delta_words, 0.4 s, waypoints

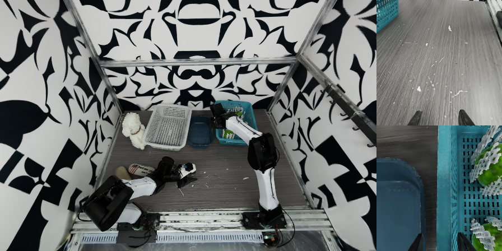R 180 802 660, 2 83 56, 100 1 -6, 37. L 28 822 322, 90 41 17, 19 -1 -98, 33. Camera 907, 0 78 63, 100 0 0

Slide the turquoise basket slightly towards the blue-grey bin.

R right 2 down 1 near 1 tipaway 0 close 12 L right 0 tipaway 0 open 1
